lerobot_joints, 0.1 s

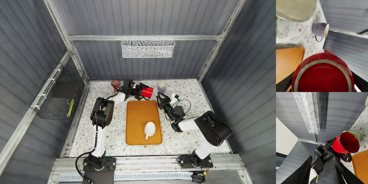R joints 29 98 29 79 1 84, 383 -92 229, 87 47 17, 19 1 -98, 50. L joints -21 125 89 5 46 -77, 488 -10 147, 28 -89 -37, 29 -29 91, 86. Camera -124 61 901, 63 -1 -78, -2 -100 -1
{"right_j1.pos": 29.0, "right_j2.pos": 97.6, "right_j3.pos": 28.9, "right_j4.pos": 79.2, "right_j5.pos": 1.0, "right_j6.pos": 84.3, "right_grip.pos": 55, "left_j1.pos": -20.6, "left_j2.pos": 125.3, "left_j3.pos": 88.8, "left_j4.pos": 5.1, "left_j5.pos": 46.5, "left_j6.pos": -76.6, "left_grip.pos": 95}

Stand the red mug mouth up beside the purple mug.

{"right_j1.pos": 28.4, "right_j2.pos": 102.0, "right_j3.pos": 27.5, "right_j4.pos": 79.8, "right_j5.pos": -2.6, "right_j6.pos": 85.0, "right_grip.pos": 56, "left_j1.pos": -21.4, "left_j2.pos": 126.6, "left_j3.pos": 92.5, "left_j4.pos": 14.0, "left_j5.pos": 52.7, "left_j6.pos": -85.1, "left_grip.pos": 50}
